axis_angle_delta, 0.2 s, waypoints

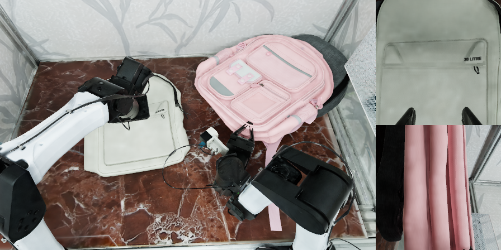R 331 -199 136, 88 -47 -1, 4 6 100, 40. L 403 131 146, 45 6 -89, 13 -99 -1, 45. Camera -7 -26 789, 48 0 -87, -4 -100 -2

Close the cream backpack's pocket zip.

right position: -0.6 -1.0 -1.9; rotation: 0.70 -0.19 -0.69 5.1; gripper: 0.0
left position: 2.0 -2.6 -1.9; rotation: 0.13 -0.17 0.98 3.5; gripper: 4.0
